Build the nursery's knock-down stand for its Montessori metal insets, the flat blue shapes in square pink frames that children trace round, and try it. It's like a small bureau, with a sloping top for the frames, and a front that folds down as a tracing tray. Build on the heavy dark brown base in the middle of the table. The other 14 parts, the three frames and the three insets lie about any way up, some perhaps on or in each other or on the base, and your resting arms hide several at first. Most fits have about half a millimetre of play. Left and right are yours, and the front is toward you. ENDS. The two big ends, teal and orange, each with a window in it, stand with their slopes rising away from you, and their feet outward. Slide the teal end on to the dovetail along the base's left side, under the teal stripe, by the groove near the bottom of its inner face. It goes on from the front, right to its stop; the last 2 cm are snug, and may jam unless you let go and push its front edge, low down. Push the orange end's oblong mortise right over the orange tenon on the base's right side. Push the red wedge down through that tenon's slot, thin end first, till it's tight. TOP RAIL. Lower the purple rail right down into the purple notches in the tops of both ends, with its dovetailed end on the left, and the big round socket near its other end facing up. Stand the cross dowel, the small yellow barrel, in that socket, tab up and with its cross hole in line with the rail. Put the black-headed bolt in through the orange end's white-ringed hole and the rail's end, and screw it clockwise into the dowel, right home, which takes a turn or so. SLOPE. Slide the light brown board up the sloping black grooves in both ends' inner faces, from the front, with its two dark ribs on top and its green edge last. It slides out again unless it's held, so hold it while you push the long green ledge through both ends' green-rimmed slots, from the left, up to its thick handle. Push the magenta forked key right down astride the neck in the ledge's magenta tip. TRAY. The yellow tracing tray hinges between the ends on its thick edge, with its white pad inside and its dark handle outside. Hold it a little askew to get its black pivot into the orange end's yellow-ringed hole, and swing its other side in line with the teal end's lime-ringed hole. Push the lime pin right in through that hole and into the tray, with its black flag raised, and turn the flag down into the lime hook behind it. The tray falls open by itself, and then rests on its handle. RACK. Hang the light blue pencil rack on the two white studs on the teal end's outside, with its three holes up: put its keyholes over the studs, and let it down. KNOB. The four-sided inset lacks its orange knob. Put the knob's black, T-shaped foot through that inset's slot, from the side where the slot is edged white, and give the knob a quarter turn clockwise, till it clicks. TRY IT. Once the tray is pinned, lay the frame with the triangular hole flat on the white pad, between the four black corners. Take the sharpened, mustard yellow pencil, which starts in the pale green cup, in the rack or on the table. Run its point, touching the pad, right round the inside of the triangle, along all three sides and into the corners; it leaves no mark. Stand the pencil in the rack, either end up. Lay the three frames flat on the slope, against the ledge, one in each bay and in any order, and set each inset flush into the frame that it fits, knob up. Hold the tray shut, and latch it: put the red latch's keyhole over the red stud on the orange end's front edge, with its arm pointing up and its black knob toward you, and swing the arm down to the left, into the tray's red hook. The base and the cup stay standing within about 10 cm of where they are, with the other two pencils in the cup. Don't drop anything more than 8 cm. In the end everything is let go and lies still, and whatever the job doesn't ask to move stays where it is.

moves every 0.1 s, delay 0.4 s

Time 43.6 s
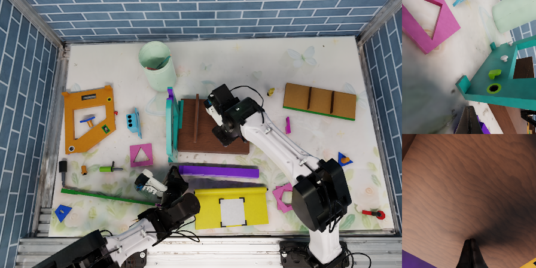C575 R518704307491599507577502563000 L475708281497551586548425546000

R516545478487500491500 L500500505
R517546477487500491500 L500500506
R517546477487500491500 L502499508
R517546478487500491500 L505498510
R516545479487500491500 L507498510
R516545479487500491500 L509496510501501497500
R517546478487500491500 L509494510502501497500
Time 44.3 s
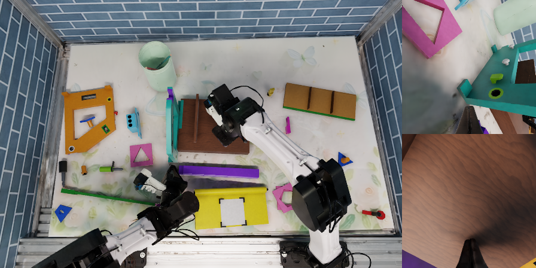C575 R518704307491599507577502563000 L474708282495551586548426547000

R517546477486500491500 L508493510502501497500
R517546477486500491500 L508493510502501497500
R517546477486500491500 L508493511502501497500
R517546477487500491500 L508493510502502497500
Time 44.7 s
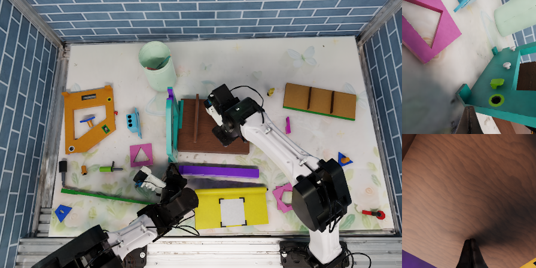C575 R518704307491599507577502563000 L474708284495551586547426547000

R517546477487500491500 L508492512503501497500
R517546478487500491500 L509491512503501496500
R516545479487500491500 L509491512503501496500
R516545479487500491500 L509491512503501496500
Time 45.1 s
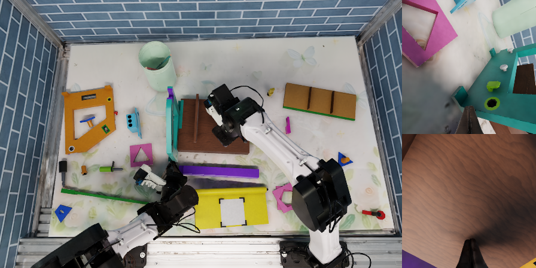C575 R518704307491599507577502563000 L474708286494551586547425547000

R517546478487500491500 L509490513504501496500
R517546477487500491500 L509490512504501496500
R517546477487500491500 L510490513504501496500
R517545478487500491500 L510489514504501496500
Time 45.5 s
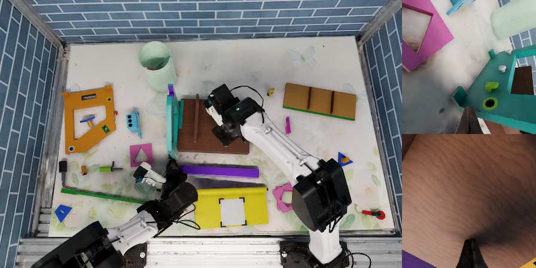C575 R518704307491599507577502563000 L474707288494550587546424547000

R516544479487500491500 L510489513504502496500
R516545479487500491500 L510489513504502496500
R517546477486500491500 L510489513504502495500
R517546477486500491500 L510489513504501495500
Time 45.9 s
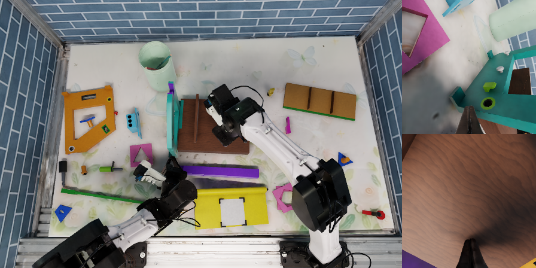C575 R518704307491599507577502563000 L474706290494548587545423546000

R517546477487500491500 L510488514504501495500
R517546477487500491500 L510488514504501496500
R517546478487500491500 L510488513504501496500
R516544479487500491500 L510488513504501496500
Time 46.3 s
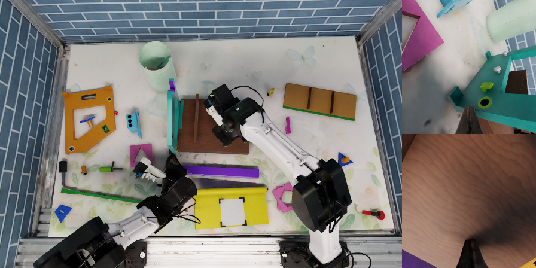C575 R518704307491599507577502563000 L474705292494548588544422545000

R516545479487500491500 L510488514505501495500
R517546477487500491500 L509489513504501495500
R517546477487500491500 L509488514505502495500
R517546478487500491500 L509488514505502496500
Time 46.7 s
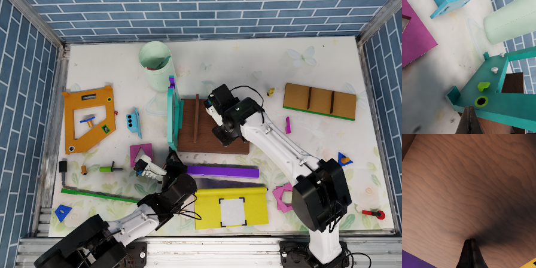C575 R518704307491599507577502563000 L474704294494546588543421544000

R516545479487500491500 L510488513505502496500
R516545479487500491500 L510487514504501496500
R517546477487500491500 L510486515505501495500
R517546477486500491500 L511486516505501495500
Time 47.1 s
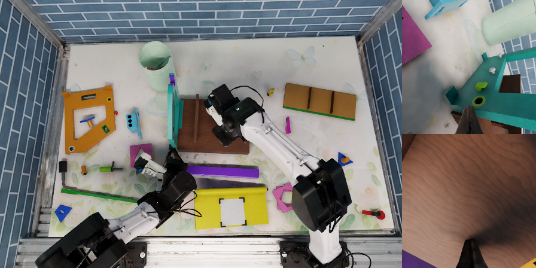C575 R518704307491599507577502563000 L474703296494545589542420543000

R517546477486500491500 L511485518505501494500
R516545478487500491500 L511483521506500493500
R517546477487500491500 L500500500500500500500
R517546477487500491500
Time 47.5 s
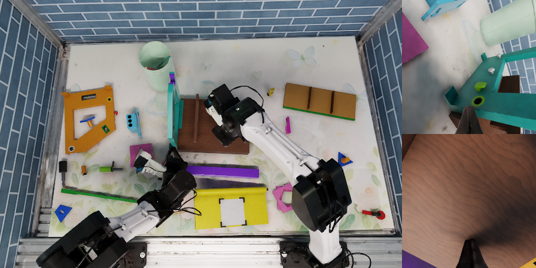C575 R518704307491599507577502563000 L474704296494545589542420543000

R517546478487500491500
R516545479487500491500
R509525487493500495500 L501499502
R502506495498499498500 L502499503
R503507493497499498500 L499500502500499500500
R504508492496499497500 L496501501499497501500
R504492495499498498500 L495499489499499502500
R503475498501497499500 L496495477500500503500
R507464491505488497500 L481486486500502510500
R510454485509480497500 L465480500499502517500
R515445476513471496500 L446478513497500523500
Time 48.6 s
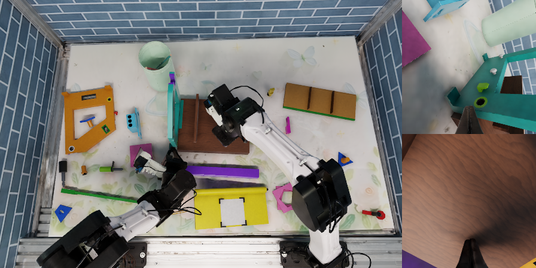C575 R518704307492599507577502564000 L473705296492546588543422545000

R518439470516466495500 L437481515495501528500
R520440468517464494500 L439489511490504529500
R521443468517463492500 L442495510487507528500
R522446468517463491500 L448500511483509524500
